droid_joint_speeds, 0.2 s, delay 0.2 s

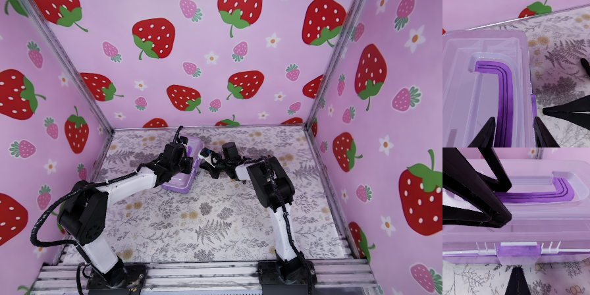R joints 24 124 70 20 -44 -26, 432 9 76, 28 87 -41, 95 -31 1, 0. L joints -32 103 68 -7 -12 -10, 431 70 133, 72 -21 -66, -29 -96 -1, 42. Camera -121 -100 900, 63 2 -78, -2 -100 -3

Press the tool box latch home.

[-0.04, -0.09, 0.02, -0.16, -0.05, -0.06, 0.89, -0.01, 0.01, 0.02, -0.02, -0.02, 0.01, 1.00]
